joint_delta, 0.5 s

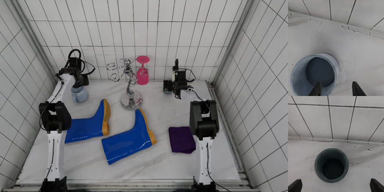R joints 6 130 100 -5 0 0, 627 -243 122, 81 8 -58, 10 -100 0, 93. L joints 0 147 146 -55 -8 -14, 620 337 128, 54 15 -83, 28 -96 2, 42. Camera -136 -57 886, 65 0 -76, 0 -100 0

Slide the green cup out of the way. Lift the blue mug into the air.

R502505508498499498500 L500508513492500498501
